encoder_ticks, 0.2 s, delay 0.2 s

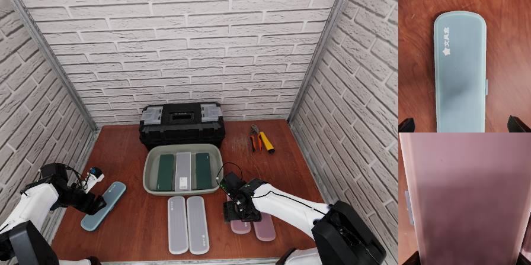R joints 34 81 44 -49 2 34, 193 -182 42, 7 0 -100, 0 -100 0, 74. L joints 27 80 52 -50 16 52, 262 382 92, 30 -16 -94, -46 -89 0, 86. Camera -75 -41 822, 68 0 -73, -3 -100 -3
2439,2968,2544,1493,2074,2436,74,2356,2956,2640,1480,2233,2638,86

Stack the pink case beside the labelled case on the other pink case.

2440,2956,2564,1449,2078,2437,52,2356,2956,2640,1480,2233,2638,88
